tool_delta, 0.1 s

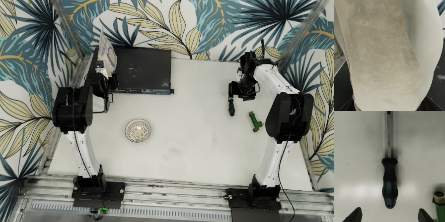R 342 777 542, 0 99 11, 100 1 -9, 64. L -283 772 678, -7 26 96, 100 -1 8, 71. Camera 869, 2 86 52, 100 -2 0

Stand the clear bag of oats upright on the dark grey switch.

R500500500500500500501 L482506500497496501483
